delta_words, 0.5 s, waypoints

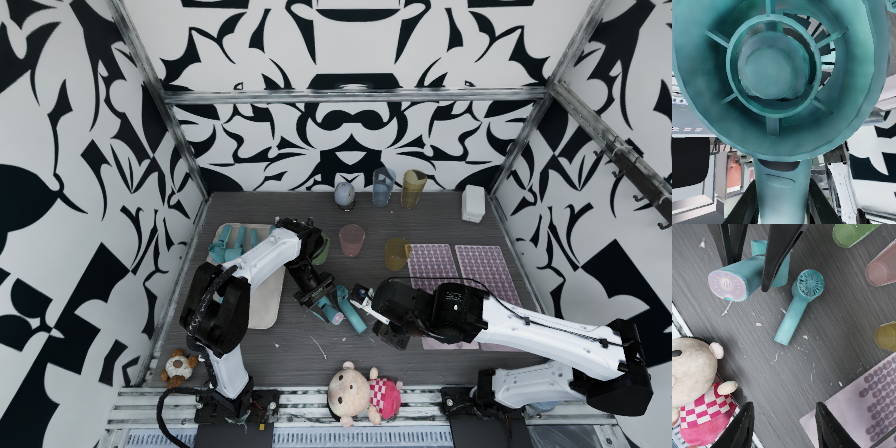R 106 679 262, -32 88 34, 47 -17 87, 41. L -11 734 300, 52 67 -53, 77 -10 63, 31. Camera 887, 0 78 62, 100 0 0

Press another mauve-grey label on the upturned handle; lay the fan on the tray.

R right 115 down 71 away 4 tipnear 8 ccw 15 tipright 12 open 1 L left 135 down 24 away 39 tipaway 29 cw 21 tipleft 18 close 13
